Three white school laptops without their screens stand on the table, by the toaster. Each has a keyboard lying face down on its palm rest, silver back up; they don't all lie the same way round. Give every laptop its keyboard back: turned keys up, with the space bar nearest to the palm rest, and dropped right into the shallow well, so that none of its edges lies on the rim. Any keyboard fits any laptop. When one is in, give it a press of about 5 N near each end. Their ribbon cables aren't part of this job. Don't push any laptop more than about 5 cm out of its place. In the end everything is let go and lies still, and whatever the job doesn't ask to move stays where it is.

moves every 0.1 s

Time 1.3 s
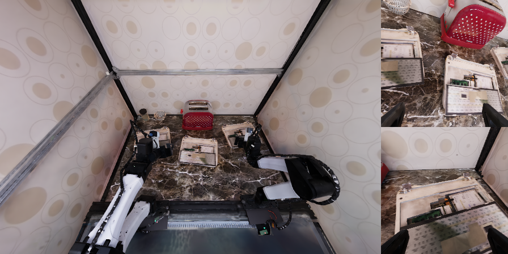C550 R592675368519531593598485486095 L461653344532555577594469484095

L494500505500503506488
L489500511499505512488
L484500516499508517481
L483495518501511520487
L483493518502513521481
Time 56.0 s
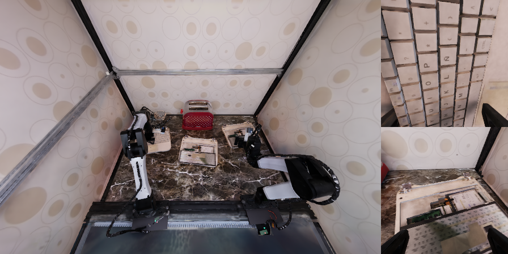C550 R592675368519531593598485486095 L429694382509599494509494401095

L497496518504500500500
L494477516508501503500
L490460512514502506500
L484447501518502509500
L478432496523501512500
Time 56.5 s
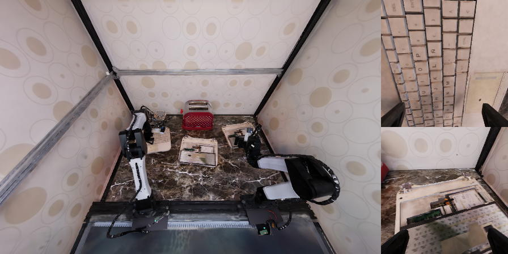C550 R592675368519531593598485486095 L429688378507600494508494401095

L478441508523501510500
L481460518520500508500
L486484524514500506500
L490496522510501505500
L491496520510501504500
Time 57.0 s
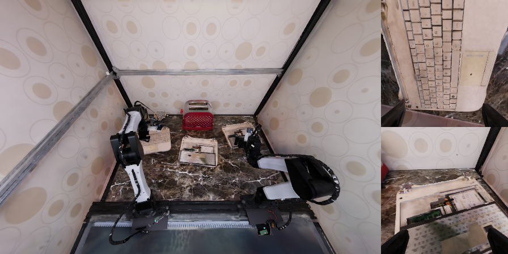C550 R592675368519531593598485486095 L425676376502600506508505400095

L492496520510501504500
L493496518509500503500
L494495515507500503500
L496495511505500502500
L497496507504500501500
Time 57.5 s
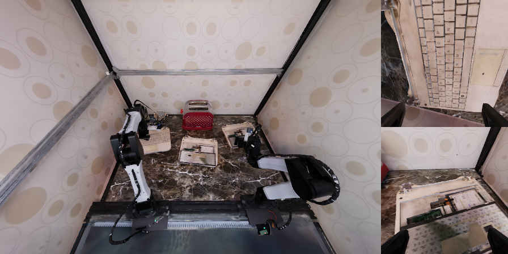C550 R592675368519531593598485486095 L424676380499599512507512401095

L498496504
L499497502
L500497500
L501497499
L501497499
L501497499
L501497499
L501498499
L501498499
L501498499
L501498499
L501498499
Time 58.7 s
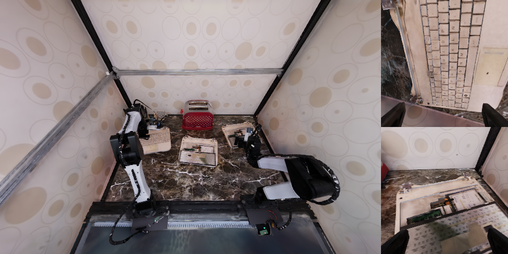C550 R592675368519531593598485486095 L423675381498599514507514401095

L501498499
hold
hold
hold
hold
L487507498499499501460
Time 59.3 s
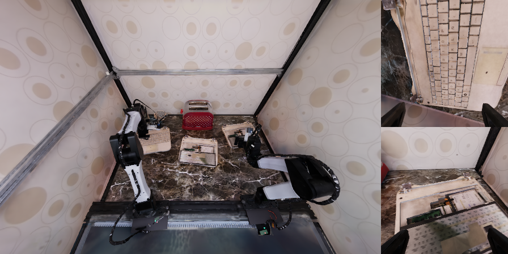C550 R592675368519531593598485486095 L423675381498599514507514401085

L473512496499499503460
L472513496499499503460
L466519496499499504460
L465522497499501506460
L471521499499501506473
